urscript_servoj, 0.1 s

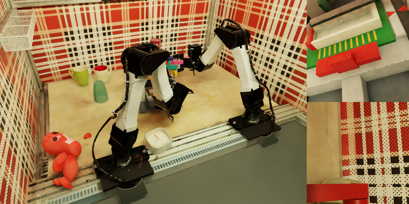R joints 10 122 60 50 -24 -84, 533 -145 105, 82 53 -21, 27 -4 96, 46. L joints -67 109 37 27 -54 -15, 266 28 34, 90 -7 -44, -25 -89 -38, 23. Camera -517 394 640, 75 -32 -58, -39 -92 0
servoj([0.1824, 2.1293, 1.0509, 0.8648, -0.4124, -1.4610]) # right
rq_move(126) # right
servoj([-1.1629, 1.9074, 0.6439, 0.4644, -0.9456, -0.2535]) # left
rq_move(191) # left

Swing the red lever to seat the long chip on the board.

rq_move(128) # right
servoj([-1.1631, 1.9069, 0.6444, 0.4642, -0.9516, -0.2375]) # left
rq_move(199) # left
